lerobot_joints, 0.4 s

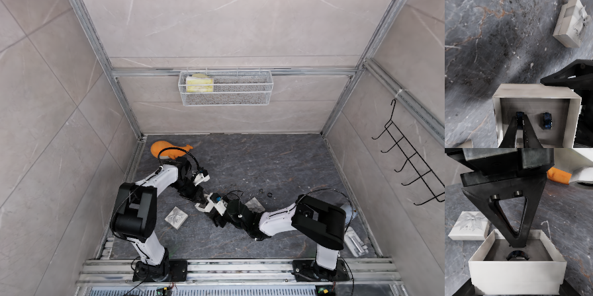R joints 64 108 42 40 8 4, 230 115 82, 51 74 -43, 82 -57 1, 68. L joints -11 98 61 -57 35 22, 256 157 87, -16 -56 -81, -46 -68 56, 8. Camera -122 67 901, 64 0 -76, 0 -100 0
{"right_j1.pos": 63.9, "right_j2.pos": 108.0, "right_j3.pos": 42.3, "right_j4.pos": 40.2, "right_j5.pos": 7.8, "right_j6.pos": 3.6, "right_grip.pos": 72, "left_j1.pos": -11.2, "left_j2.pos": 98.0, "left_j3.pos": 61.2, "left_j4.pos": -57.3, "left_j5.pos": 35.4, "left_j6.pos": 21.7, "left_grip.pos": 8}

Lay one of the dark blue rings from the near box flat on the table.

{"right_j1.pos": 63.7, "right_j2.pos": 107.9, "right_j3.pos": 42.3, "right_j4.pos": 40.5, "right_j5.pos": 7.4, "right_j6.pos": 3.4, "right_grip.pos": 69, "left_j1.pos": -4.3, "left_j2.pos": 104.3, "left_j3.pos": 77.3, "left_j4.pos": -72.6, "left_j5.pos": 35.7, "left_j6.pos": 30.6, "left_grip.pos": 4}
